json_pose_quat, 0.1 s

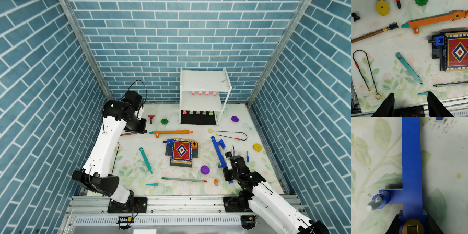R 176 -256 15, 49 9 -87, 19 -98 0, 32. L 287 233 292, 30 -5 -95, -14 -99 0, 45. Camera -122 58 892, 63 -1 -78, -1 -100 0
{"right": {"position": [0.176, -0.256, 0.015], "rotation": [0.023, -0.962, -0.091, -0.256], "gripper": 0.032}, "left": {"position": [0.287, 0.233, 0.292], "rotation": [0.013, 0.985, -0.071, 0.154], "gripper": 0.045}}

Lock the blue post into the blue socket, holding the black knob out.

{"right": {"position": [0.176, -0.256, 0.023], "gripper": 0.000}}
